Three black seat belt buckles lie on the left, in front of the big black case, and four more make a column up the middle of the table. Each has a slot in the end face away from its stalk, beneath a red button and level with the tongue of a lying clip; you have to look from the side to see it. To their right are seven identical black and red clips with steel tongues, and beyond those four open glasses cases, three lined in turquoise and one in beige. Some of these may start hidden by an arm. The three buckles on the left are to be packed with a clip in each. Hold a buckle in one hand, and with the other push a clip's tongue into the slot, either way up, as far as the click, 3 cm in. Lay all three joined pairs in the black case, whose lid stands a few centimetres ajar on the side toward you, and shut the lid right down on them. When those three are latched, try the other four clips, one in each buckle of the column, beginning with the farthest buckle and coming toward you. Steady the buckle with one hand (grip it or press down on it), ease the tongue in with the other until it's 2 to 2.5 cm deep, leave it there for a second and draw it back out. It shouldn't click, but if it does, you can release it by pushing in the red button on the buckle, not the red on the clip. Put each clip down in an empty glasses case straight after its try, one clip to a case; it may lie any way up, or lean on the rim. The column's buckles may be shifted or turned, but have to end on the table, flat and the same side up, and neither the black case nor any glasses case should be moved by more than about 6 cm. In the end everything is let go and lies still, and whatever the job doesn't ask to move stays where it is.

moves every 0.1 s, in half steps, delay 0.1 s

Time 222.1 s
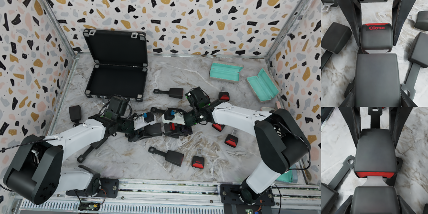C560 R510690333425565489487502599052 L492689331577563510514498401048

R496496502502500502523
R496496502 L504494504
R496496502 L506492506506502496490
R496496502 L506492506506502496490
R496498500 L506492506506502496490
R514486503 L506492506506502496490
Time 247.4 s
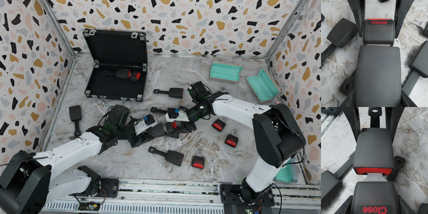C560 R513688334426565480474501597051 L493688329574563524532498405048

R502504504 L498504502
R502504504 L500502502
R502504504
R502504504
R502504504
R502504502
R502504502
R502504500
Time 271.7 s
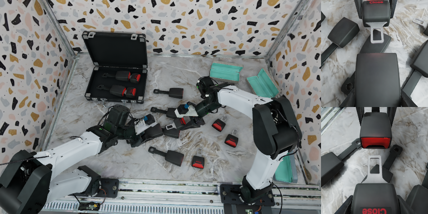C560 R521688338428564474467501595051 L492689329574563524532498405048

R478504497
R478504499
R484504501
R490504500
R494504502
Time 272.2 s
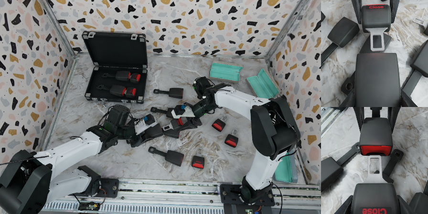C560 R519688338428564474467501594051 L492689329574563524533498405048

R496504502
R496504500
R496504500
R498504500
R500506498
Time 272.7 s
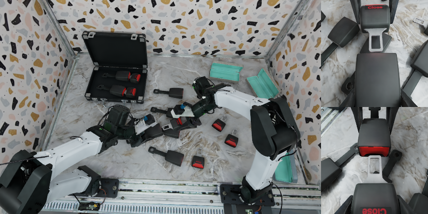C560 R518688338427564475467500595051 L492689329573563524533499405048

R502504498
R502504498
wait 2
R500504500
R498506500
R498506500
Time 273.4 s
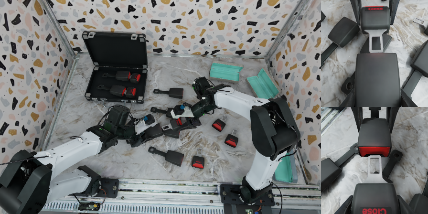C560 R518688338427564475468500595051 L492689329573563524533499405048

R500506500
R500506500
R502506500
R502504502
hold
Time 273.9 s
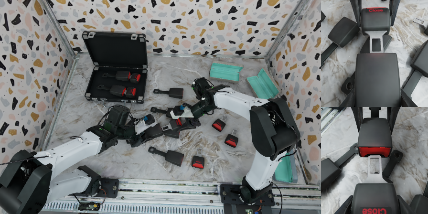C560 R517689338427564475468500595051 L492689329573563524533499405048

hold
R492502500
R482500499500502498490
R474500497
R472500495
R469494489500498506490 L506488504504502496490
R467488486500494510490 L514476507508504492490
R463480480499492514490 L520464509511506487490
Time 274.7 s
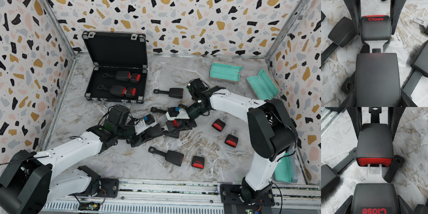C560 R513689336428564475467500594051 L492689329573564524533498406048

R459474476497490518490 L529452515517506481490
R448468468497486522490 L535440518521508477490
R438462463497484526490 L541428522527510475490
R446464467497484526490 L539430520525510475490
R461468472495488522490 L535438520523508477490
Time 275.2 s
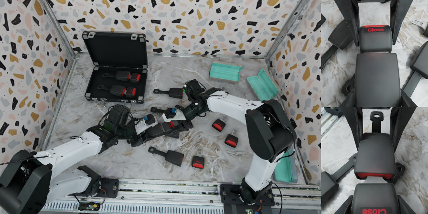C560 R509688335427563474466499594051 L493688329574562524532499405048

R463468472495488522490 L535438520523508477490
R463468472495488522490 L535438520523508477490
R463468472495486522490 L535436520523508477490
R463466472495486522490 L535436518523510477490
R471474477497490518490 L527448517519508481490
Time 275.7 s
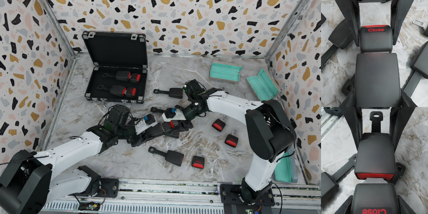C560 R509688335427563474466500594051 L493688329574563525532499405048

R479480483497492512490 L521460513513506485490
R479480483497492512490 L521460513513506485490
R485486487496496508490 L516468509511504487490
R492492492498498506490 L512476507508502492490
R496494494498498502490 L508482506506502494490
R496494494 L508482506506502494490
R498498498500500502490 L506486504504500496490
R502500502500500500490 L502492504
R506504504500502498490 L500496502500500498490
R508506506502504496490 L496502500500498500490
R510506508502504494490 L496504498498498502490
R510506508 L496504498
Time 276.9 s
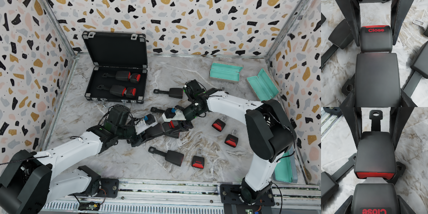C560 R510689335428564474467500594051 L493688329574563525532499405048

R508504506
R506502504
R506500504
R506500504
R506500504
R504500502
R504500502
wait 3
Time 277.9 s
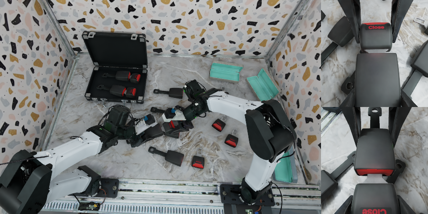C560 R510689335428565475467500594051 L492689329573564525533498406048

hold
R498498498
R494496496498500502490
R494496496498500502526
R494498496498498502526
R494498496500498502523
R494498498
R494496498
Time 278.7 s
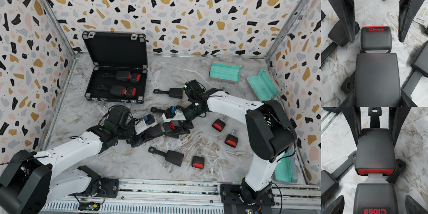C560 R510689335429566475468501595075 L492689329573564525533498406048

R494496498
R510484504
R529472511
R543464516
R547458522
R547456526502502508500 L489498515502504500490
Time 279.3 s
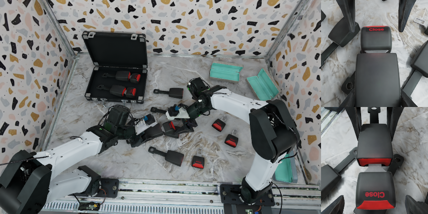C560 R515687337429566476469501595075 L492689329573564525533499406048

R545456528500508510500 L478498533506508500490
R517466529501518512500 L463496554508514500490
R489474531501524516500 L461492564510520500490
R475484521501520516500 L478490543508522498490
R467496522499522516500 L480490537510528498490
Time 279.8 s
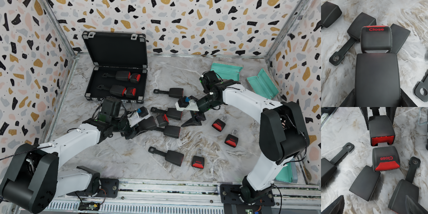C560 R522681344424564487481498598075 L484688342572563529534503406048

R459500524501522516500 L476494537508530498490
R457498526501524516500 L468496544506530498490
R456492532505524516460 L460496552506528498490
R458490538507526516460 L462496546506532496490
R458492540507528514460 L464496544504532496490
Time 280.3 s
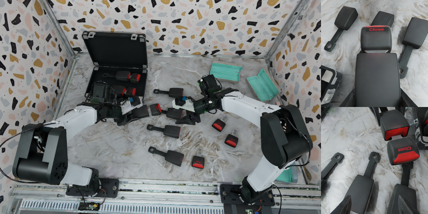C560 R517683346420560496494500600047 L476687354573563526525511404048

R468494534507522512463 L479500517500528494490
R468494534509522512472 L481500515498528492490
R468494536509524512495 L479500517496528490490
R464494538509528512500 L468500536496528490490
R469490532510522510500 L475500519496522490490
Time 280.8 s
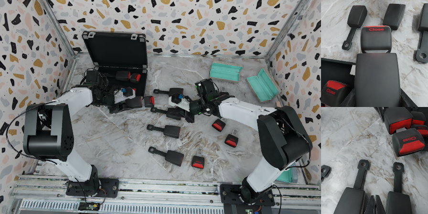C560 R513684350418556507508500600000 L468686366574563522513519403048

R470490536511522511500 L479500513494522490490
R470492538511524511500 L481500511491524488490
R466494540511528511500 L471498529491526486490
R471496531508522510500 L479502515489520487490
R472500533508522510500 L477502511489520487490
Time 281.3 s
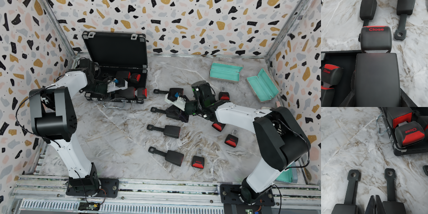C560 R507684354417552521523498597000 L458685382574564521502529404048

R472504537506526510500 L480500507487522485490
R466510538507528512500 L473498525487524485490
R471514529504522508500 L482500509485518483490
R474512533506524510500 L480502503477512481490
R472508537506528510500 L482500499469510479490
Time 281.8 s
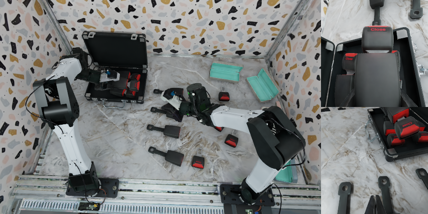C560 R504684357419549532535497594000 L450684392574565517492535407048

R468510538507530512500 L479498515467508480490
R466512538507530512500 L473506515469502479490
R470508538507530512500 L476512499465498480490
R474504537509528512500 L483514489465496480490
R476500535509526512500 L491512484467498480490
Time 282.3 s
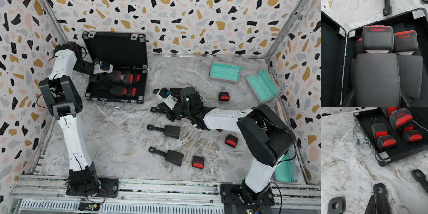C560 R499686361423547543548498588000 L442684404574565517491535407048

R481496531509518512500 L503510474467498480490
R478494533511520511500 L508518464467498480490
R474494533511520511500 L510524455465498480490
R470492534511522511500 L510526459467498480490
R470490534511520513500 L508530462467498480490
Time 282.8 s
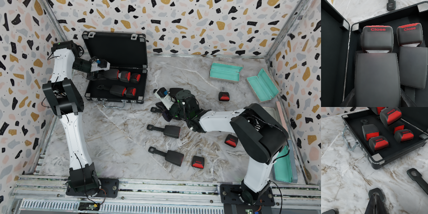C560 R496689364428545552558499581000 L438685406575565516492532406048

R475484531511516513500 L510530463469498479490
R477484531511516513500 L512526463469500481490
R475486529511516511500 L516522463471500481490
R471488529511518511500 L518524463471500481490
R475490525511514511500 L518524463471500481490
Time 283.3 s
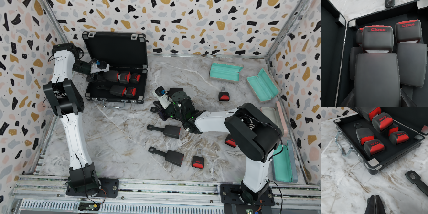C560 R494688366430543558564500577000 L438688406575565515493530405048

R481490521510510510500 L518522463471500481490
R487488521510508510500 L518522463471500481490
R487486517510506510500 L518520463471500481490
R485488517508504508500 L518518463473500481490
R485488515508504508500 L518516463473500481490
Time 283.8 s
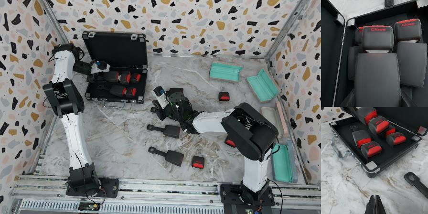C560 R493688367432541561567500574000 L438689406575565514493528404048

R487490511508502506500 L516510465475500481490
R490488506506500506500 L514506467477500485490
R494488504504500504500 L511498473481500489490
R498492504 L507490482488500493490
R500496502 L503488488494500496490
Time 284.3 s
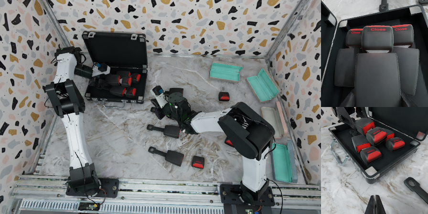C560 R492687369432538563568499574000 L440692403579561508495520402048

L502490492
L502494490
L502494492
L502496492
L502496492
L502494492
L502496492
L502496492
L502496492
L502496492
L502494492
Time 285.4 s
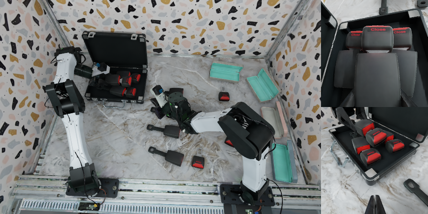C560 R491687369432537563568499573000 L440692402580559508495519402048

L502494494
L502494494
L500492494
L502492494
L500492496
L500492496
L502490504510498502490
L503490512520498501490
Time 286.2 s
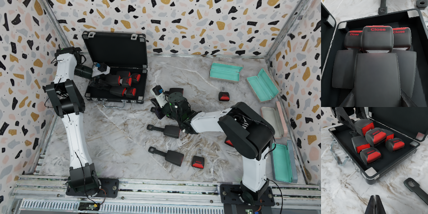C560 R492687369432538563568499573000 L440692401580559506495517402048

L501490526534496502490
L493490562558494507490
L492506572556494507490
L490516577550496506490
L490524573544496504490
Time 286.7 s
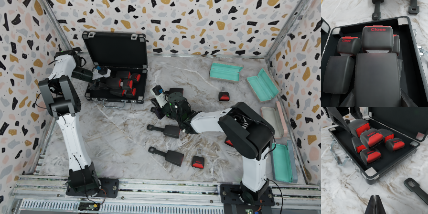C560 R492687369432538563568499573000 L441690397580559509496521402048

L491530565536498502490
L493532554532498502490
L491526553532498502490
L490528543530498503490
L490526537530498503490
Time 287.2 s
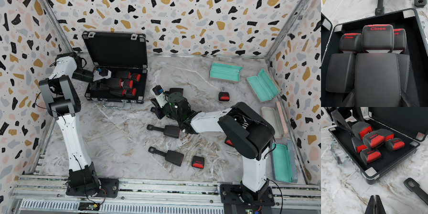C560 R492687369432538563568499573000 L442694398581558511497523403048

L488522539532498504490
L488526539530498509490
L486530541531500511490
L486534541531500511490
L486540543529500511490
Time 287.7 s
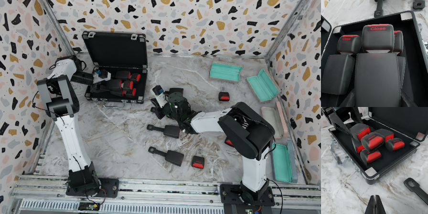C560 R492687369432538563568499573000 L442694396582556513498525403048

L486546543529500511490
L486546543527500513490
L484544543527500515490
L484544543527500517490
L482544545527502517490
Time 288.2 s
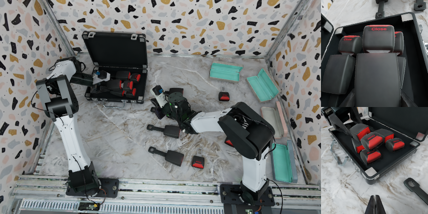C560 R492687369432538563568499573000 L442694396583553515500526403048

L482544545525502517490
L482544545525500517490
L482544545525500517490
L482542545525500517490
L484542543523500517490
L484522537521502515490
L483504531519502515490
L483486529519500515490
L485470525519500513490
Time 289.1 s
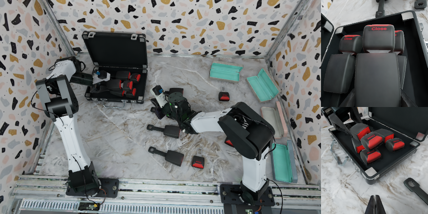C560 R492687369432538563568499573000 L441694397582555515499527404048

L488470537519500511490
L488472549520500509490
L495472556520500505490
L503482556518500499490
L508494542512500495490
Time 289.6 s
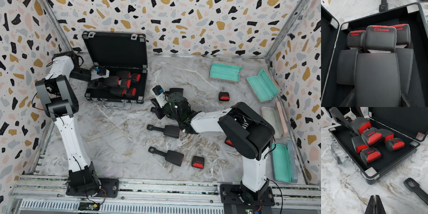C560 R492687369432538563568499573000 L438691401577561517496531405048

L510494532512500493490
L509490530514500493490
L507492530516498493490
L508498532516498495490
L508502532516498495490
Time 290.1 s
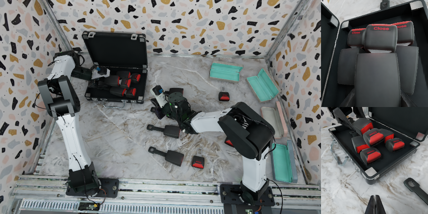C560 R492687369432538563568499573000 L439692402578561516496530405048

L508506532516498493490
L508510532516498493490
L508510532514498493490
L507508530514498493490
L507506530514500493490
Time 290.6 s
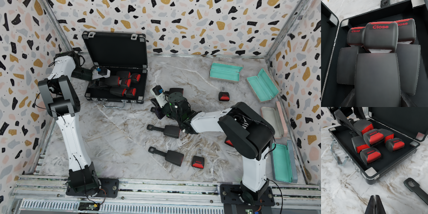C560 R492687369432538563568499573000 L439693402577561516496531405048

L507506530514500493490
L507506530514500493490
L507506530516500495490
L505504530516500497490
L501502526514500499490
L501502522512500501490
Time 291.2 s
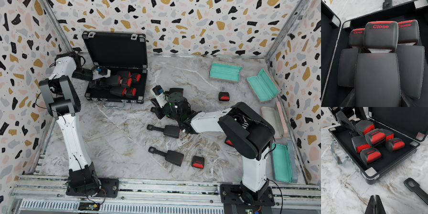C560 R492687369432538563568499573000 L440694404580558518497533406048

L497502516510500502490
L494500510506500504490
L496496502
L498486496
L500482496
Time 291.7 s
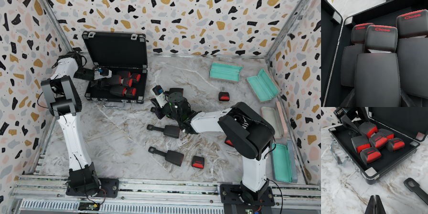C560 R492687369432538563568499573000 L440696406579559520496537407048

L500482496
L500484496
L500484496
L500486496
L500486498
L500488498
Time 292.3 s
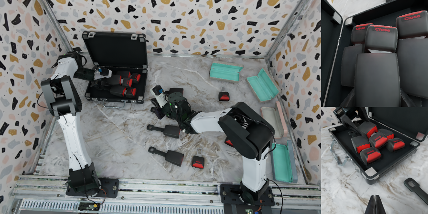C560 R492687369432538563568499573000 L440696406579559519496536407048

L502488498
L502490500
L500490500
L500490500
L500490500
L502492500
L502494494
L501496488500500498490
L501500482
L501508480498500498490
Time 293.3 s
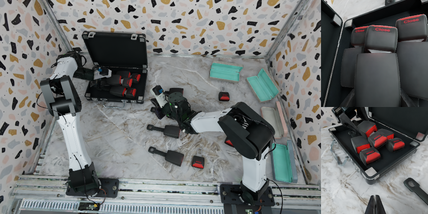C560 R492687369432538563568499573000 L440695405579559519496535406048

L499514480
L497518482498498498490
L495526486
L496532490
L494532496
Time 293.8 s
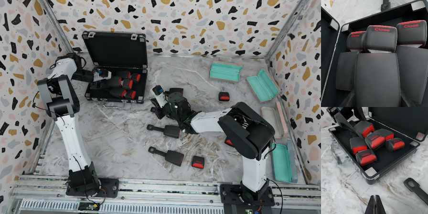C560 R492687369432538563568499573000 L441694401580557519497535406048

L494538496
L494544494
L494544494
L494546500500500506490
L494548504500502508490
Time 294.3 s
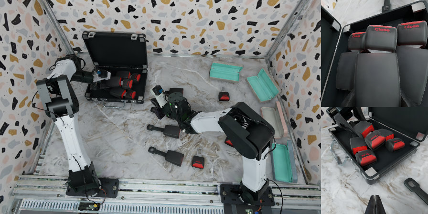C560 R492687369432538563568499573000 L441694401581555520499536407048

L494548504500502508490
L492548504500500508490
L492548504500500508490
L492548504500500508490
L492548504500500508490
L492548504500500508490
L492546502498500508490
L492544500496500510490
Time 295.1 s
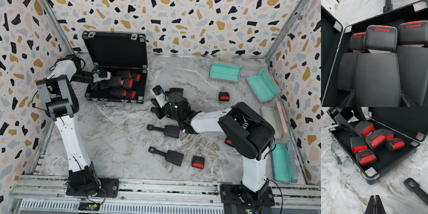C560 R492687369432538563568499573000 L441694402582554521499538407048

L490544498494500510490
L492540494492500508490
L495538488488500507490
L499534484486500503490
L501532482486500501490
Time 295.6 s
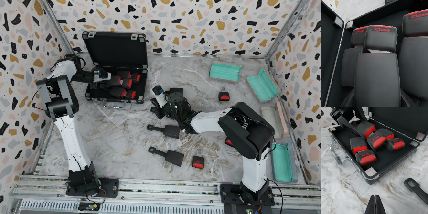C560 R492687369432538563568499573000 L440696404579557524497542409048

L503520482488500497490
L508496490494502494490
L506488496
L506488498
L504488502
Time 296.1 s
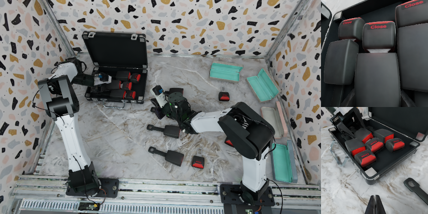C560 R492687369432538563568499573000 L439701401579559519497535406048

L504486504
L504488506
L502488508
L502488508
L502488508
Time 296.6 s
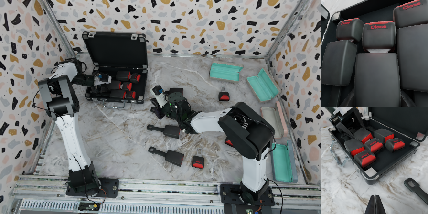C560 R492687369432538563568499573000 L439701401579559518497534406048

L502488508
L502488508
L502488508506498498514
L502490508504498498513
L502490506504498498512
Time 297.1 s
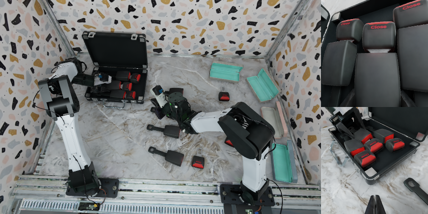C560 R492687369432538563568499573000 L440701401579558519497535406058

L500494504
L500494502
L500494502
L486474495498496500500
L473456485494494500500
